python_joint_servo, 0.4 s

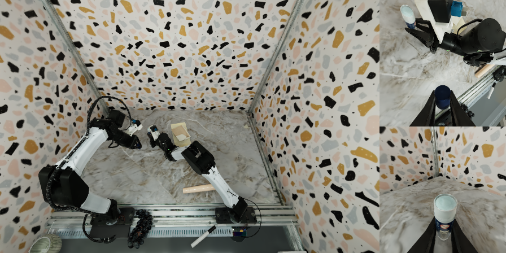R joints 46 147 93 47 1 4, 466 183 76, 70 71 -12, 71 -70 -6, 25. L joints -8 87 78 -67 23 11, 302 201 191, 18 -42 -89, -39 -86 33, 24. Camera -132 -58 884, 63 -2 -77, -1 -100 2
right.servo_j([0.805, 2.570, 1.624, 0.820, 0.019, 0.062])
right.gripper.move(0.025)
left.servo_j([-0.134, 1.511, 1.365, -1.172, 0.402, 0.197])
left.gripper.move(0.024)

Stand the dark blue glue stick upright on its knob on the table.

right.servo_j([0.801, 2.651, 1.665, 0.807, 0.007, 0.004])
right.gripper.move(0.011)
left.servo_j([-0.043, 1.361, 1.248, -1.258, 0.242, 0.124])
left.gripper.move(0.009)
